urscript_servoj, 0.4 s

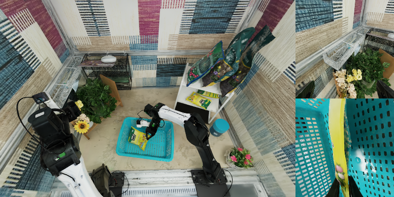R joints 44 127 103 -70 -36 -21, 227 54 72, -47 38 -79, 74 -32 -59, 16. L joints 33 49 89 -51 1 -1, 210 428 475, 83 52 -21, 53 -85 0, 94. Camera -98 60 895, 63 -1 -78, -3 -100 -1
servoj([0.7668, 2.2212, 1.8038, -1.2275, -0.6346, -0.3724]) # right
rq_move(212) # right
servoj([0.5793, 0.8628, 1.5614, -0.8907, 0.0246, -0.0096]) # left
rq_move(0) # left

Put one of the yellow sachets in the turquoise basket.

servoj([0.7715, 2.2749, 1.7974, -1.2739, -0.6736, -0.4139]) # right
rq_move(255) # right
